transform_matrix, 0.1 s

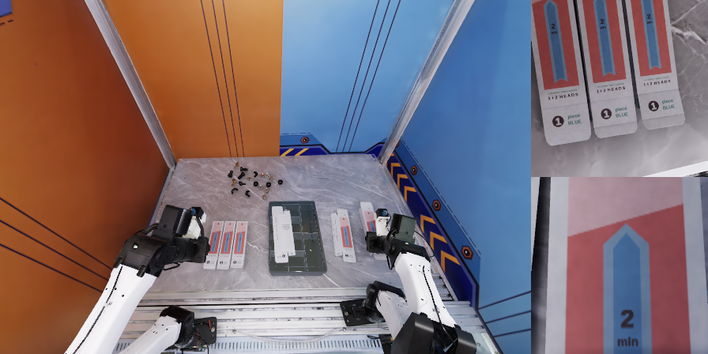R 214 -384 72, 57 -12 -81, -19 -98 2, 48. L 184 214 213, 40 -24 -89, -26 -96 14, 23. Camera -123 35 847, 67 -4 -74, -10 -99 -3
right matrix: 0.800 -0.192 0.568 0.214 -0.147 -0.981 -0.125 -0.384 0.582 0.017 -0.813 0.072; gripper: 0.048
left matrix: 0.881 -0.255 0.398 0.184 -0.170 -0.956 -0.238 0.214 0.441 0.142 -0.886 0.213; gripper: 0.023

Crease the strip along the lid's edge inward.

right matrix: 0.788 -0.127 0.603 0.217 -0.086 -0.992 -0.097 -0.375 0.610 0.025 -0.792 0.107; gripper: 0.036
left matrix: 0.848 -0.320 0.423 0.181 -0.194 -0.930 -0.313 0.202 0.493 0.183 -0.850 0.234; gripper: 0.022
